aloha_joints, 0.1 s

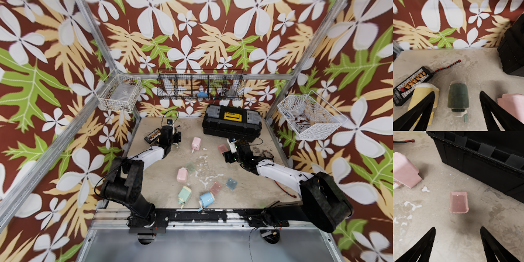R joints 24 84 40 -1 4 4, 348 -151 82, 65 24 -72, 34 -94 0, 77. L joints -14 97 53 12 -11 -6, 468 220 133, 85 -3 -53, -4 -100 -1, 79. Camera -44 63 795, 63 0 -78, 0 -100 0
[-0.241, 1.686, 0.932, 0.202, -0.185, -0.112, 0.84, 0.427, 1.464, 0.693, -0.009, 0.072, 0.075, 0.82]

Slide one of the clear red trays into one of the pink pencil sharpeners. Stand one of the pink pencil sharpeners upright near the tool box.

[-0.315, 1.650, 0.892, 0.169, -0.204, -0.129, 0.84, 0.427, 1.464, 0.693, -0.009, 0.072, 0.075, 0.82]
